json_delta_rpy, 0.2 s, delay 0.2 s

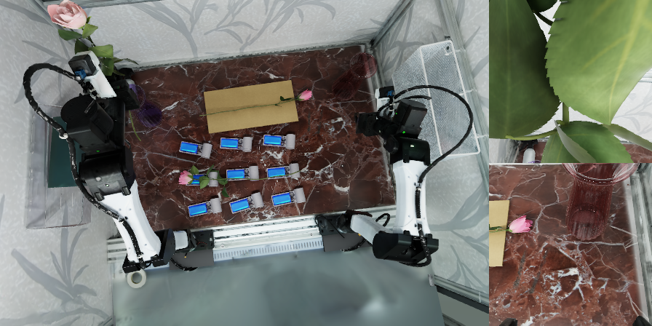R 360 -369 245, 66 1 -75, 1 -100 -1, 80. L 441 333 534, 97 4 -23, 5 -100 4, 3. Camera 108 72 1103, 16 -2 -99, -11 -99 0

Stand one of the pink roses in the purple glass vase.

{"right": {"grip": 0.84}, "left": {"position": {"x": 17.8, "y": 18.7, "z": 1.5}, "rotation": {"roll": -1.9, "pitch": -2.5, "yaw": 2.3}, "grip": 0.00}}
